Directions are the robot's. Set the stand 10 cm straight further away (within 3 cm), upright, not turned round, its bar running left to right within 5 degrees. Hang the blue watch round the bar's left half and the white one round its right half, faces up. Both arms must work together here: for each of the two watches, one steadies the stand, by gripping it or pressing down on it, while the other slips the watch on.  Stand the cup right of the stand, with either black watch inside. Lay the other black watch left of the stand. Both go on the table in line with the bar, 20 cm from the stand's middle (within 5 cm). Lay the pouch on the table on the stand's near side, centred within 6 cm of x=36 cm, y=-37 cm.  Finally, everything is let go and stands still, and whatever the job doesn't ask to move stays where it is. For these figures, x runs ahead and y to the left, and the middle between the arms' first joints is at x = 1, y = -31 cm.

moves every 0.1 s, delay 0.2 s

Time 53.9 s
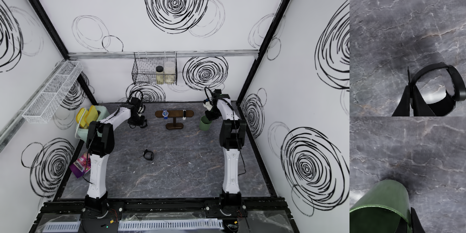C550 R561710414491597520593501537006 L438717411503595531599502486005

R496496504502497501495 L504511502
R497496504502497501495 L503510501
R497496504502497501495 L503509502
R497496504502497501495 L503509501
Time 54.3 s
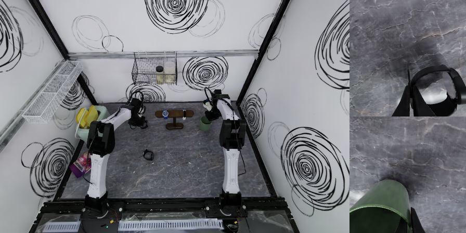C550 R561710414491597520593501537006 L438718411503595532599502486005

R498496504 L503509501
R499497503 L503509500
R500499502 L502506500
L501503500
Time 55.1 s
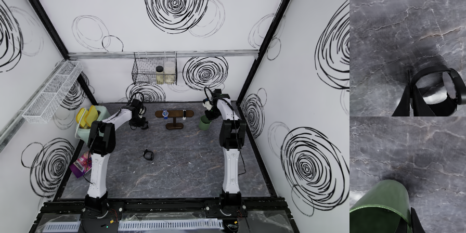C550 R560709415489597522592501540006 L439720411505595532599500485005

hold
R500500499500501500527 L500499500500500500531
R500500499500501500527 L499499500500500500531
R500500499500501500520 L499499500500500500522
hold
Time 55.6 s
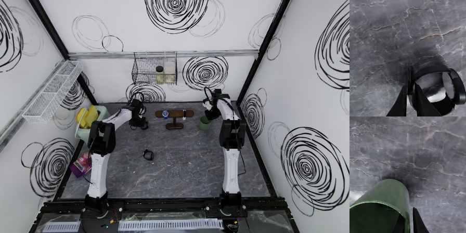C550 R560709416489597522592501540022 L439720411505595532599500485023

hold
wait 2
R501489497 L499488497
R502477495 L499476495
R502458492 L496457490
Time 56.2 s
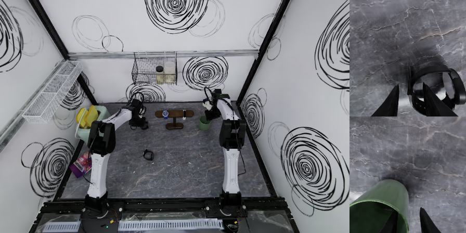C550 R560709416489597522592501540032 L439720411505595532599500485035

R501442491 L493438487
R482449474499503499500 L473430477501497504500
R463465456496505498500 L454431466500494508500
R445485439492508497500 L437444455497492512500
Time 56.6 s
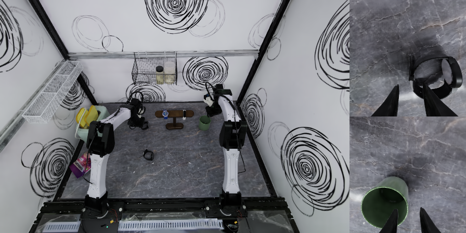C550 R560694416489596527592499539032 L437712407504596528599501485035

R433481443497509496500 L428460446493492514500
R433478451502512496500 L440475453492494513500
R439479457504514496500 L455481463493496511500
R442484460505517496500 L476486477496499508500
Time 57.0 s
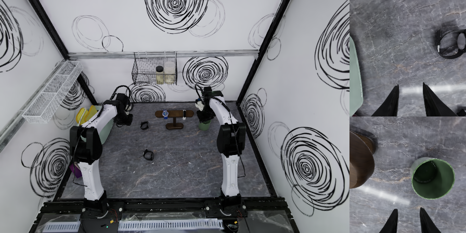C550 R538692394492598516593501537032 L417698395493597525599509494035

R441489461505518496500 L490489486498500506500
R438492462505518495505 L496490491499501504500
R436492465506519496505 L498489493500500503500
R436493468507520496500 L498489494
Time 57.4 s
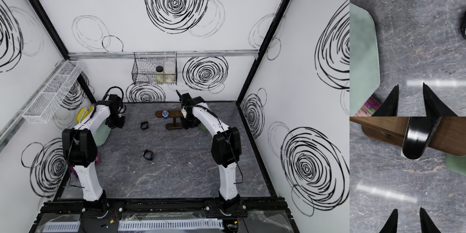C550 R518690382497598518596498529033 L411697391488597521599513495035

R436495472507521495500 L499488495
R435502476508521495500 L499489496
R436511476508522494500 L500491498
R440518475509523494500 L501495499
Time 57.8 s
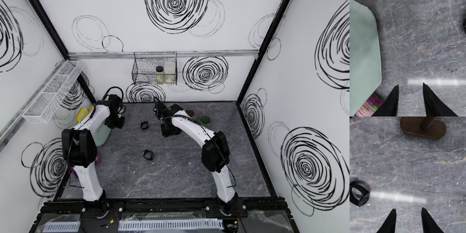C550 R492688369500597524598495518036 L410696389486597520599515495035

R441520477512524496500
R446528479516525498500
R451536481520526500500
R466533488519523500500
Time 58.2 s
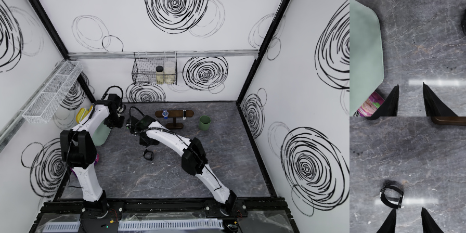C550 R463696359505595532600495499036 L411694389485597521599516495035

R477525496518520501500
R491509506514514501500
R501497512511510500500
R506492513509507499500
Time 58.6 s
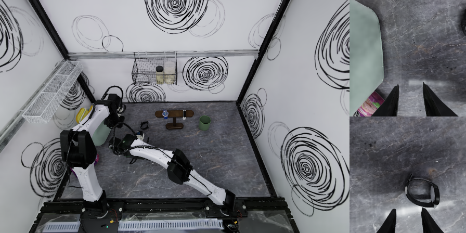C550 R450709351510590542598497483036 L411694389485597521599516495035

R507494511507504497500
R509499508505503496500
R509500508504502495500
R508501506503501496500
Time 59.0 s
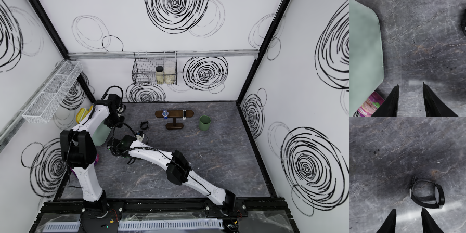C550 R450706353509589546598501478036 L411694389485597521599516495035

R506501504502501496500
R504501502
hold
hold
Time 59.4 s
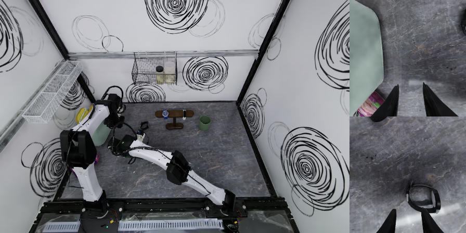C550 R451706355513587548597498477036 L411694389485597521599516495035

hold
hold
hold
R500507503
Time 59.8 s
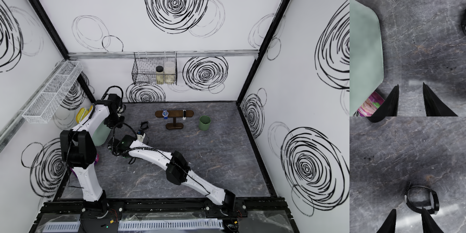C550 R452707355514587548597497477036 L411694389485597521599516495035

R500515507
R501525510
R498521513501499505500
R494516512502499507495
R490508509503498509495
